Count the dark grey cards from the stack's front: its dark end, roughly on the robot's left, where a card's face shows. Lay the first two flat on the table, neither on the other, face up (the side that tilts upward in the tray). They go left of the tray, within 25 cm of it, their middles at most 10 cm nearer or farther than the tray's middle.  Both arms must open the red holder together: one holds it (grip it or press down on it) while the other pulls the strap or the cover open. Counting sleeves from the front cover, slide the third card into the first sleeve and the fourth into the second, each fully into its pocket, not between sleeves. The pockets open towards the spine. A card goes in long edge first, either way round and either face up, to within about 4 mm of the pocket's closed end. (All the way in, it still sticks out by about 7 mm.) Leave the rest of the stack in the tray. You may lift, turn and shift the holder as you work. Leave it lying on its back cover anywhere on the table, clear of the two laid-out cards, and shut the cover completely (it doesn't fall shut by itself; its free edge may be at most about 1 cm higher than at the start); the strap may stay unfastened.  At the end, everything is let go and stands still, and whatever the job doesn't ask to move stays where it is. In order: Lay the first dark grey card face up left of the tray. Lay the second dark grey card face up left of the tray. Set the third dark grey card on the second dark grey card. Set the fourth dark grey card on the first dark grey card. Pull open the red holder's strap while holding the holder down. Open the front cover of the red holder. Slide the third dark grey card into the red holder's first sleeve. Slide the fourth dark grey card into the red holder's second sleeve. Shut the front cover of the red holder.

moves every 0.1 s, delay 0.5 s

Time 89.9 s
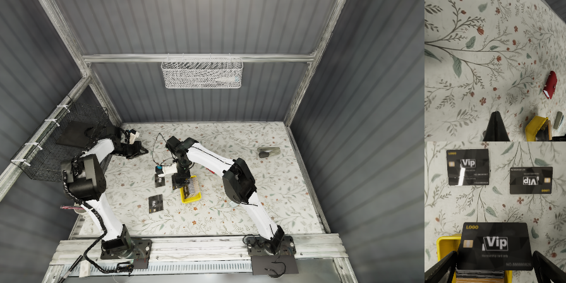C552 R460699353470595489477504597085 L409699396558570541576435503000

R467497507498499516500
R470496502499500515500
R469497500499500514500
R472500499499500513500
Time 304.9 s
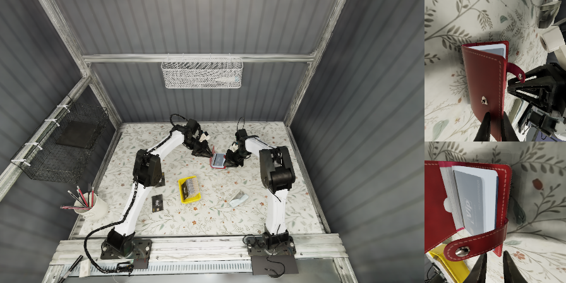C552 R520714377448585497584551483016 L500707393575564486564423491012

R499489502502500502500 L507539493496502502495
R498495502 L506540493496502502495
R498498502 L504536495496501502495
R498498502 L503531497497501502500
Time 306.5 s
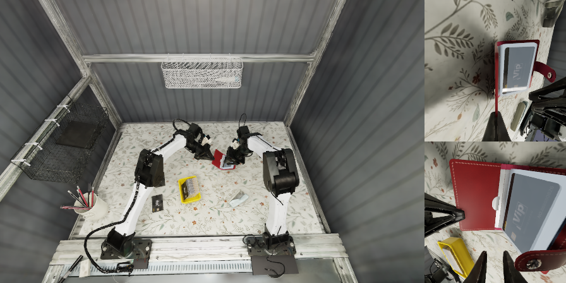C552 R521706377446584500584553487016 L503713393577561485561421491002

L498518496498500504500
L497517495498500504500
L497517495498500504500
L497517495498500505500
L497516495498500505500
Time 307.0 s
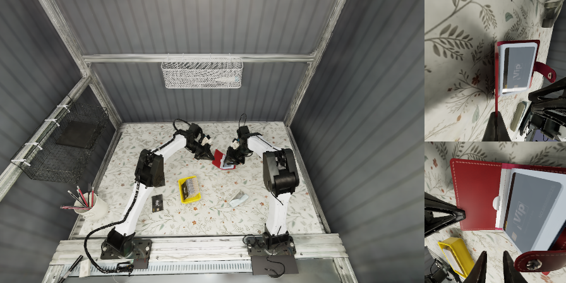C552 R521706377446584500584553486016 L503713393578561484560421491002

L497516495498500505500
L497516495498500505500
L497516495498500505500
L497516495498500505500
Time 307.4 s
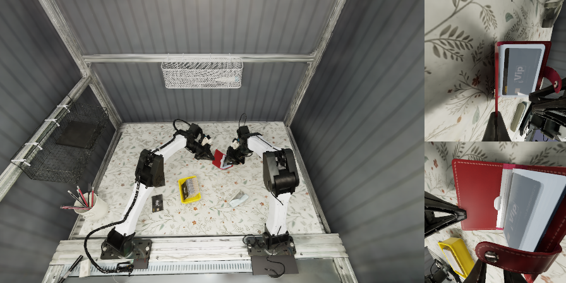C552 R521706377446584500584553486016 L503714393578561484560420491002

L497516495498500505500
L497516495498500505500
R501495500 L498511496498500505500
R502489500 L498506497498500505500
R502483499 L499502498498500505500
R503481497 L499497498498500504500
R503485495 L484497501498500504500
R503489495 L469498504498499504500
R503492495 L455498507498499503500
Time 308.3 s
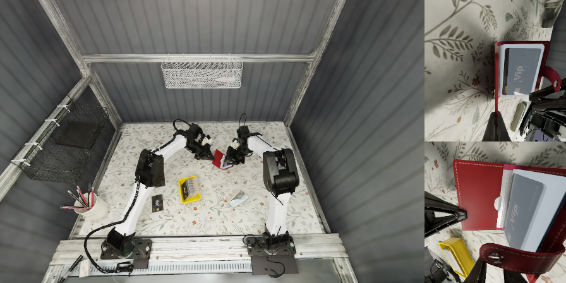C552 R520705377446584501583554487016 L503714393578561484560421491002

R503492496 L445498508497499503500
R503492497 L449497508497499504500
R503492497 L447496509498498504500
R502492498 L446496509498499504500
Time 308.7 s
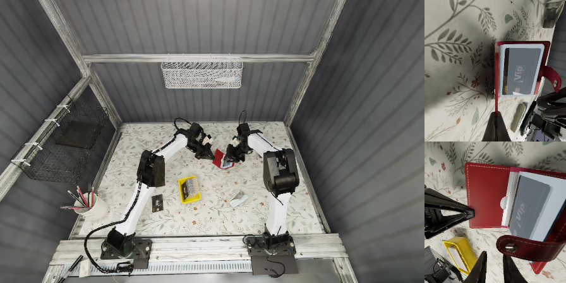C552 R520703378446584500583553487016 L503713393577562484561422490002

R502494499 L455497506498499504500
R501498500 L467496504498498504514
L480495500498498503508
R497507501500501500495 L491490498499499502511
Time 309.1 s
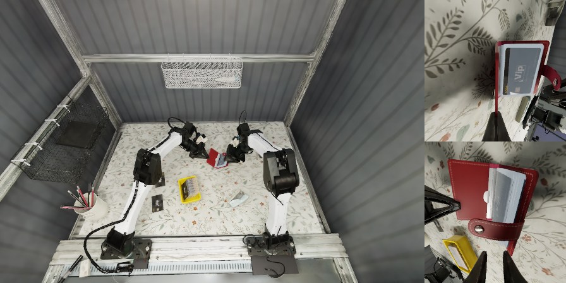C552 R521702377446584499584553486016 L493714396577561482561421490002

R492513502501502500495 L499483497499500499505
R489518504501504500494 L503479498500500498510
R487524503500505500500 L505475499500499498506
R486525503499505499500 L509472498
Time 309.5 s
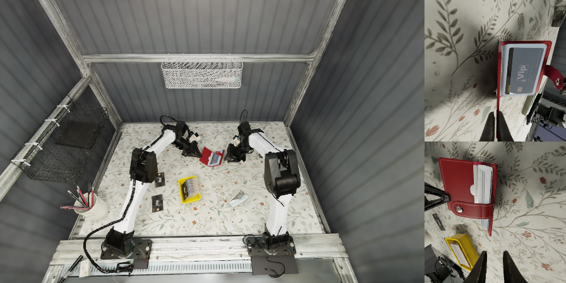C552 R521700377446584500583553486016 L483715398575564483564423491012

R486526504499505499500 L512469498
R491524503499504498500 L509471499501499497500
R494527502498503498500 L509470499501499497500
R495530501497503498500 L507473499500499497500
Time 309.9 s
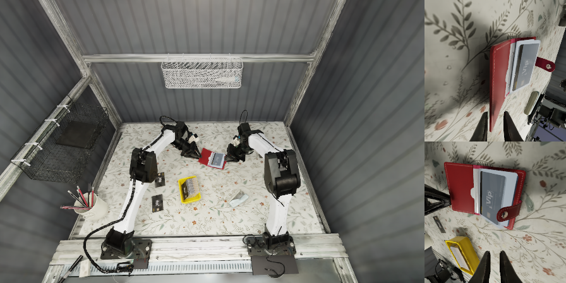C552 R520702378446584502583554485007 L483716397574565482565424492020

R494531500497502498500 L507471500501498497500
R495529498496502497500 L505473500501499497500
R495527498496501497495 L505475499500499497506
R495527498497501497495 L505473500501499496506
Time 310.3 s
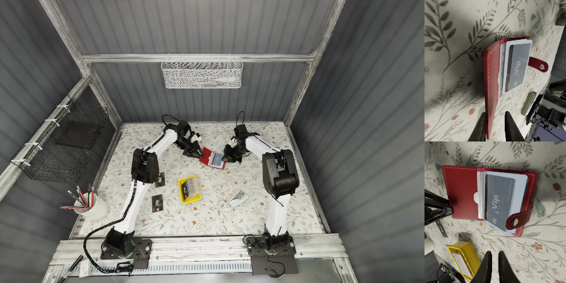C552 R516704379445583505582556484006 L486713396573566482565425492021

R495528499497501497500 L507473500501499496500
R495529499497501497500 L507474499500499497500
R496527498497501497500 L505475500501499497500
R498525497496502497504 L503477500501499497500
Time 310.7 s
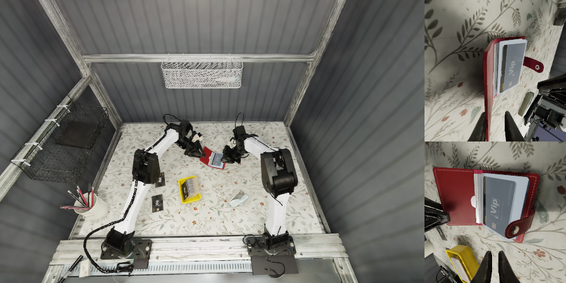C552 R515706379444583506581556483003 L488712396573566482566425492023

R499522496496502497500 L500480499500498497500
R499522496496502497500 L499480500500498497500
R499522496497501497500 L499479501501499497500
R499522495497501497500 L500473503503499496500
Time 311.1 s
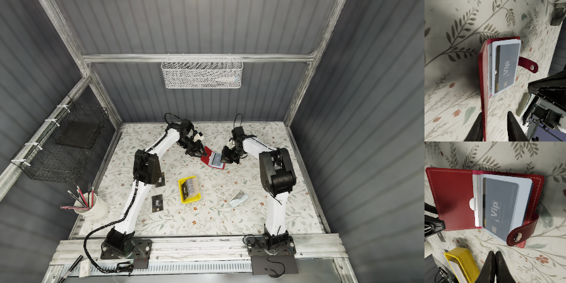C552 R514708380444583506582556484000 L490710396573566482566425492027

R499519495497501498500 L500473503503499496500
R500511498 L500476502502499496500
R500503501 L500478502502500496500
R500499502 L500482500501500496500
